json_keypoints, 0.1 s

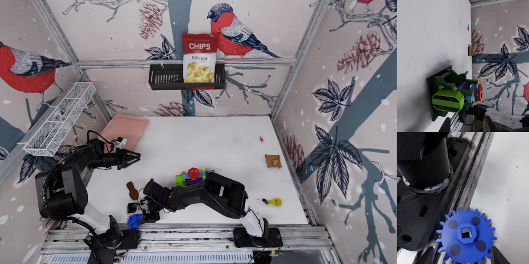R 82 211 49, -26 77 -59, 95 31 -2, 48. L 309 231 183, 27 -92 -29, -4 -31 95, 31. Camera -127 -58 881, 64 0 -77, -1 -100 -1
{"right": {"points": [113.6, 119.1, 119.7, 49.9, 200.4, 49.7, 114.1, 221.6, 48.6]}, "left": {"points": [275.9, 341.3, 217.9, 307.9, 223.4, 207.5, 309.8, 239.1, 159.3]}}

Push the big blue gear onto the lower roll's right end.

{"right": {"points": [112.0, 118.5, 121.1, 50.3, 201.7, 51.6, 115.4, 221.8, 51.2]}, "left": {"points": [275.6, 342.5, 213.7, 308.1, 224.7, 203.3, 309.2, 240.0, 155.3]}}
